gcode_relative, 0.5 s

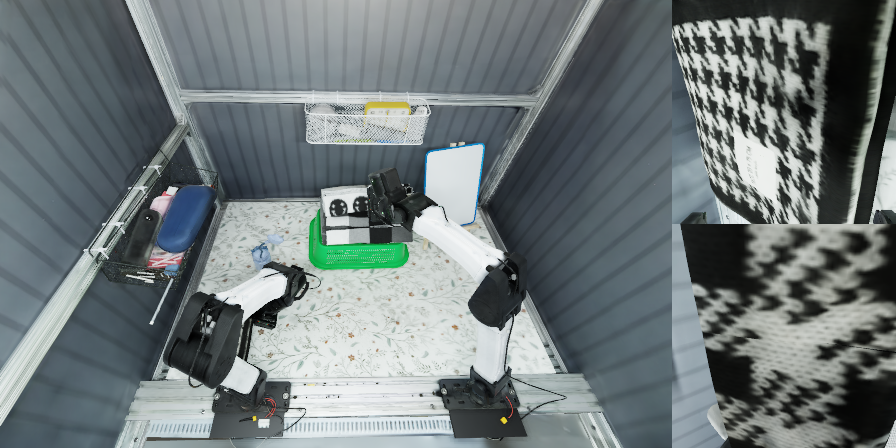R 489 -41 261, 80 12 -59, -59 -8 -81, 42. L 181 342 83, -2 70 -72, 0 -72 -70, 72. Camera -131 90 864, 65 -1 -76, -1 -100 1

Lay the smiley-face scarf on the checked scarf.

T1 G91 G1 X-17.4 Y-1.6 Z-22.2 A-0.6 B6.3 C0.0 S36.8
T2 G91 G1 X0.0 Y0.0 Z0.0 A0.0 B0.0 C0.0 S71.5
